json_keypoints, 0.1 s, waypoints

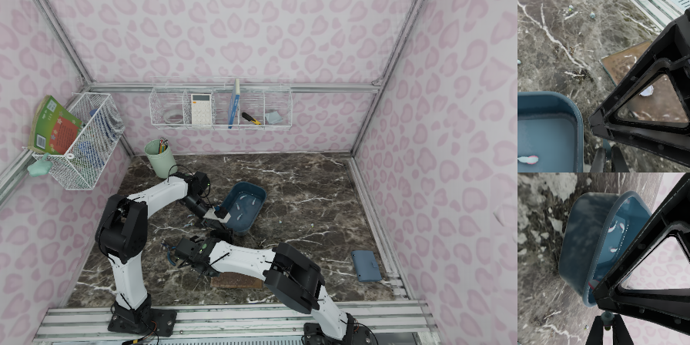R 273 57 105, 82 -19 -54, 57 10 82, 9. L 287 86 97, -32 -69 -65, -91 41 1, 7. Camera -91 -70 877, 64 5 -76, 7 -100 0
{"right": {"points": [174.4, 79.4, 170.3, 264.2, 55.3, 93.0, 280.9, 58.4, 117.1]}, "left": {"points": [325.0, 168.1, 175.9, 274.6, 91.1, 97.6, 299.6, 79.9, 97.3]}}

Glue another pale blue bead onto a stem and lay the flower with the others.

{"right": {"points": [174.3, 80.9, 170.7, 267.8, 57.0, 98.6, 278.8, 58.9, 115.2]}, "left": {"points": [325.8, 170.0, 175.1, 278.8, 91.5, 96.7, 297.0, 83.3, 96.6]}}
